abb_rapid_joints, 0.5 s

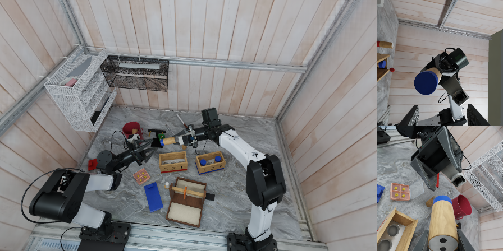R joints 28 110 89 -23 -63 -83, 342 45 239, -13 94 -31, 71 31 64, 29. L joints -5 85 18 82 52 -113, 305 140 235, 52 -84 16, 8 23 97, 52. Camera -106 -41 880, 64 4 -77, 9 -100 2
T_ROB_R: MoveAbsJ [28.0,110.1,88.8,-22.6,-63.2,-83.1], vmax, fine, tool0;
T_ROB_R: g_MoveTo 29.1;
T_ROB_L: MoveAbsJ [-5.1,85.2,18.3,82.3,52.3,-113.3], vmax, fine, tool0;
T_ROB_L: g_MoveTo 52.2;

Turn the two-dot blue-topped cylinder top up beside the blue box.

T_ROB_R: MoveAbsJ [28.2,110.2,88.3,-15.8,-67.9,-83.1], vmax, fine, tool0;
T_ROB_R: g_MoveTo 18.3;
T_ROB_L: MoveAbsJ [-5.2,85.5,18.1,82.4,50.5,-113.5], vmax, fine, tool0;
